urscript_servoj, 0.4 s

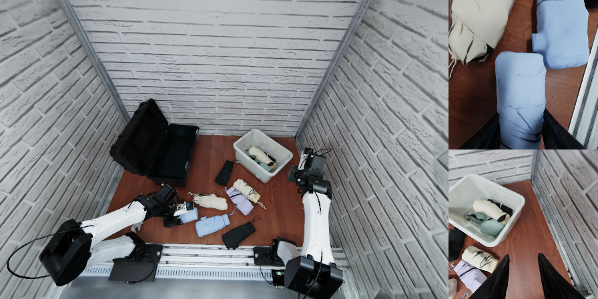R joints -17 61 63 -48 -1 -2, 296 -392 250, 66 -19 -73, -26 -96 1, 45. L joints -33 66 28 -34 16 39, 152 145 41, 9 -39 -92, -97 -25 2, 50. Camera -120 -50 915, 63 -1 -78, 2 -100 3
servoj([-0.2928, 1.0728, 1.0982, -0.8314, -0.0250, -0.0282]) # right
rq_move(134) # right
servoj([-0.5786, 1.1555, 0.4939, -0.5931, 0.2802, 0.6757]) # left
rq_move(120) # left

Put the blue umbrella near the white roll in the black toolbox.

rq_move(132) # right
servoj([-0.5534, 1.0582, 0.9307, -1.0449, 0.1874, 0.5191]) # left
rq_move(233) # left
